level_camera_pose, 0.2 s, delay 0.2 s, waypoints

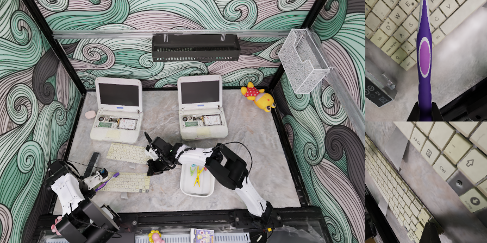R -146 972 318, -61 75 -25, 66 66 36, 0. L -386 925 211, 1 100 2, 70 1 -71, 13. Camera 987, 1 84 53, 100 -1 0
R463743329439575475566566536000 L404731303501600502570501429013

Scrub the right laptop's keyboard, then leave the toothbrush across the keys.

R466747329443579476571562534000 L403733303497600499571501429011
